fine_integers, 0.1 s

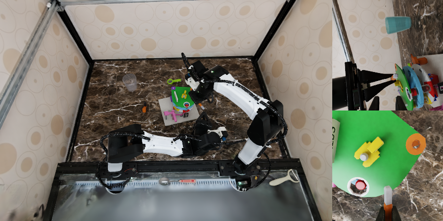R 311 -103 171, 20 9 -97, 51 -86 3, 9. L 209 -121 189, 95 -25 -20, -16 18 -97, 20. Camera -150 43 923, 47 1 -88, -2 -100 -2
31075,-10262,17140,-29750,-8258,-3443,911,20893,-12135,18940,-10808,16181,-11852,2043

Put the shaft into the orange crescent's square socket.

31259,-10172,17262,-29688,-8256,-3676,0,20912,-11858,17539,-10634,16247,-11489,2088
